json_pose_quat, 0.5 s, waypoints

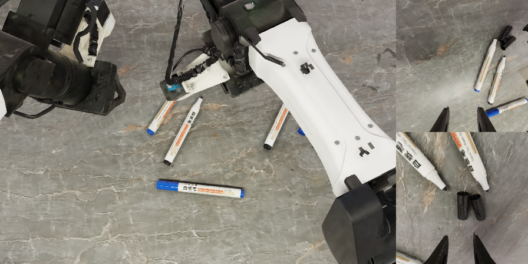R 430 -26 40, 12 7 -99, 83 54 14, 30. L 352 148 99, 16 -30 -94, -13 -95 28, 32. Camera 163 -5 751, 22 2 -98, 11 -99 0
{"right": {"position": [0.430, -0.026, 0.040], "rotation": [0.037, 0.475, 0.877, 0.061], "gripper": 0.030}, "left": {"position": [0.352, 0.148, 0.099], "rotation": [0.147, 0.984, -0.054, 0.091], "gripper": 0.032}}

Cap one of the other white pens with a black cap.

{"right": {"position": [0.432, -0.028, 0.017], "rotation": [0.038, 0.474, 0.877, 0.061], "gripper": 0.029}, "left": {"rotation": [0.145, 0.984, -0.051, 0.092], "gripper": 0.033}}
